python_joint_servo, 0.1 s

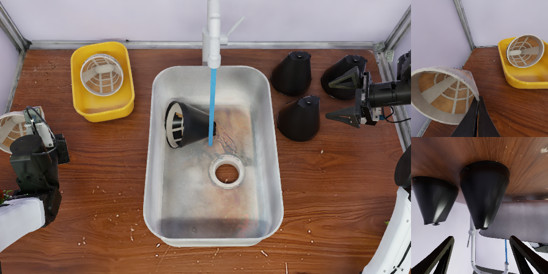R joints -19 138 121 -77 -57 82, 476 -314 128, 21 82 -53, -97 23 -2, 93. L joints 7 87 26 37 -14 7, 388 393 116, 85 34 -40, 28 -94 -21, 3. Camera 5 9 853, 45 -1 -89, 0 -100 1
right.servo_j([-0.327, 2.413, 2.114, -1.350, -0.996, 1.436])
right.gripper.move(0.093)
left.servo_j([0.129, 1.513, 0.452, 0.651, -0.243, 0.118])
left.gripper.move(0.003)

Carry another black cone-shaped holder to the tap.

right.servo_j([-0.355, 2.447, 2.143, -1.415, -1.037, 1.394])
left.servo_j([0.109, 1.436, 0.429, 0.544, -0.270, 0.109])
left.gripper.move(0.000)
